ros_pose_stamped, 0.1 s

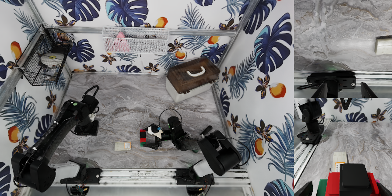R 182 -32 112, -4 97 -24, 100 4 -1, 85. L 177 248 170, -5 2 -100, 0 -100 -2, 49. Camera -123 -25 946, 57 -2 -82, 1 -100 2
right_pose: {position: {x: 0.1825, y: -0.0322, z: 0.1121}, orientation: {x: -0.550, y: -0.566, z: -0.423, w: 0.446}}
right_gripper: {position: 0.0851}
left_pose: {position: {x: 0.1770, y: 0.2484, z: 0.1700}, orientation: {x: -1.000, y: 0.001, z: 0.025, w: 0.011}}
left_gripper: {position: 0.0491}

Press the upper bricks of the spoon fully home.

right_pose: {position: {x: 0.1920, y: -0.0275, z: 0.1092}, orientation: {x: -0.563, y: -0.555, z: -0.431, w: 0.434}}
right_gripper: {position: 0.0844}
left_pose: {position: {x: 0.1769, y: 0.2483, z: 0.1700}, orientation: {x: -1.000, y: 0.001, z: 0.025, w: 0.011}}
left_gripper: {position: 0.0497}
